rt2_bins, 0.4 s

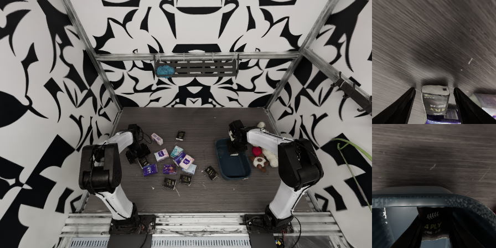R 366 -220 27, 19 -3 -98, 7 -100 4, 37. L 317 329 19, 1 -1 -100, 55 -83 1, 68. Camera -54 65 801, 63 0 -78, 0 -100 0

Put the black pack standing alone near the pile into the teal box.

0 128 128 128 128 128 128 178 128 128 128 129 128 128 86
